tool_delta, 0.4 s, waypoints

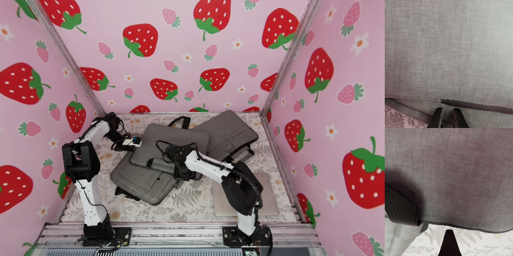R -53 806 333, -6 100 7, 99 7 -8, 0. L -363 817 506, 40 91 -5, -14 1 -99, 12. Camera 879, -2 78 63, 100 2 0

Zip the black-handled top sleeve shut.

R497493503509504513500 L497501501498498499488
